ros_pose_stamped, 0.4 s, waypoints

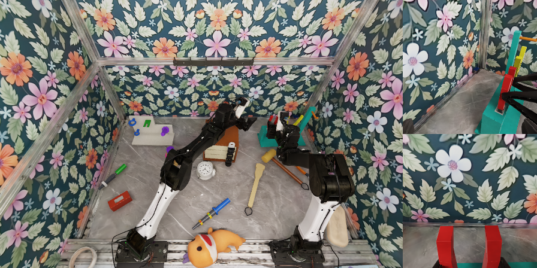R 551 -303 166, 98 4 -18, 4 -100 -1, 43. L 559 -161 228, 55 -82 -13, -83 -56 -1, 93. Camera -119 66 889, 64 1 -77, 0 -100 -1
right_pose: {position: {x: 0.5511, y: -0.3033, z: 0.1661}, orientation: {x: -0.767, y: -0.012, z: -0.642, w: 0.018}}
right_gripper: {position: 0.0426}
left_pose: {position: {x: 0.5594, y: -0.1607, z: 0.2282}, orientation: {x: 0.661, y: -0.356, z: 0.584, w: 0.309}}
left_gripper: {position: 0.0930}

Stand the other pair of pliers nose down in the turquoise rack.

right_pose: {position: {x: 0.5512, y: -0.3023, z: 0.1663}, orientation: {x: -0.767, y: -0.011, z: -0.642, w: 0.018}}
right_gripper: {position: 0.0930}
